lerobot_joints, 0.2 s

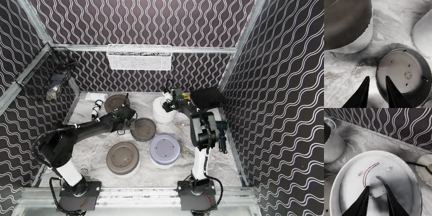R joints 12 112 80 -18 -16 -11, 491 -152 103, 55 40 -74, 51 -85 -8, 35. L joints -39 100 65 -26 -16 -35, 355 85 84, 54 -6 -84, 0 -100 8, 34. Camera -153 -94 885, 62 -3 -78, -1 -100 3
{"right_j1.pos": 11.9, "right_j2.pos": 112.2, "right_j3.pos": 80.3, "right_j4.pos": -18.0, "right_j5.pos": -15.9, "right_j6.pos": -11.2, "right_grip.pos": 38, "left_j1.pos": -38.6, "left_j2.pos": 99.5, "left_j3.pos": 64.7, "left_j4.pos": -25.6, "left_j5.pos": -16.3, "left_j6.pos": -35.3, "left_grip.pos": 36}

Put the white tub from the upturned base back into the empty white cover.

{"right_j1.pos": 12.0, "right_j2.pos": 112.0, "right_j3.pos": 80.1, "right_j4.pos": -17.9, "right_j5.pos": -15.6, "right_j6.pos": -11.2, "right_grip.pos": 23, "left_j1.pos": -38.6, "left_j2.pos": 99.5, "left_j3.pos": 64.7, "left_j4.pos": -25.6, "left_j5.pos": -16.3, "left_j6.pos": -35.3, "left_grip.pos": 36}
